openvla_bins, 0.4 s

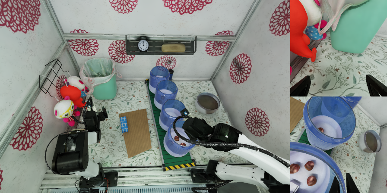R 238 146 695, 1 -10 100, 81 -59 -7, 9. L -325 90 901, -24 -50 83, 96 -23 15, 91. Camera 888, 2 -62 -78

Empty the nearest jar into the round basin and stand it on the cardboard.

133 132 129 122 130 129 0 128 128 128 128 128 128 255
